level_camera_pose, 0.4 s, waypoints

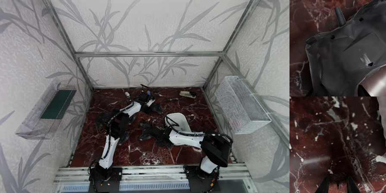R 136 898 266, 3 99 14, 98 -1 -17, 24. L 32 890 556, 34 87 36, 72 0 -69, 54. Camera 912, 0 79 62, 100 0 0
R534725317503599514598499483024 L508723389534587536572500431054

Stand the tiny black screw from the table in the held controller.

R534722316501599515598502483024 L508723389534587536572500431012
